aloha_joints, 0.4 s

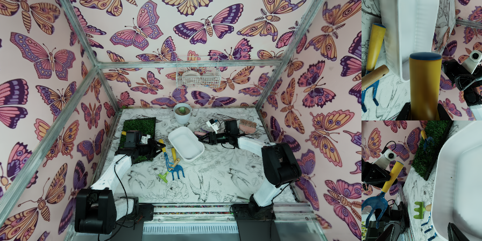R joints 15 100 56 0 -64 23, 339 -58 161, 7 95 -29, 41 -30 -86, 53. L joints -3 70 42 -21 48 -58, 288 160 171, 39 -77 -50, 37 -37 85, 22. Camera -121 56 905, 63 1 -77, -1 -100 -1
[-0.057, 1.229, 0.726, -0.365, 0.840, -1.016, 0.25, 0.261, 1.745, 0.977, 0.000, -1.116, 0.407, 0.60]

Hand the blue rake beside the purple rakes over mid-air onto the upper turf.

[0.047, 1.345, 0.929, -0.745, 0.561, -0.933, 0.01, 0.240, 1.844, 1.210, -0.412, -0.966, -0.040, 0.61]
